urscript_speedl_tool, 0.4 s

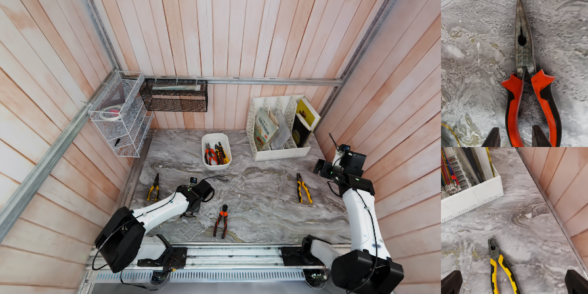R 487 667 427, 27 68 68, 93 0 -37, 89. L -153 842 335, -29 88 37, 95 32 -4, 26. Camera 892, 1 78 63, 100 -1 0

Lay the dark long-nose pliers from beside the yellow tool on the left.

speedl(in_tool([0.000, 0.000, 0.000, 0.00, 0.00, 0.00]), a=5) # right
rq_move(0) # right
speedl(in_tool([0.237, 0.096, -0.081, -0.21, -0.08, -0.19]), a=5) # left
rq_move(178) # left
